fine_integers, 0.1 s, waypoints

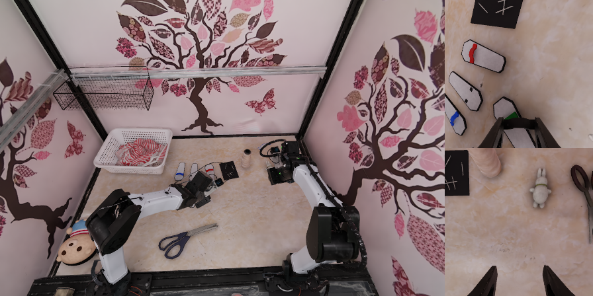R 356 -299 138, 41 8 -91, 19 -98 0, 52. L 344 20 51, 54 -19 -82, -79 -44 -42, 36. Camera -128 -49 894, 66 -3 -75, -4 -100 0
35610,-29914,13821,-30139,-2874,-6575,5179,34364,1996,5111,-23976,15699,-8833,3620

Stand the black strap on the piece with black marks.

35592,-29876,13863,-30163,-2911,-6682,5190,37470,2644,8122,-25566,12047,-11583,3248
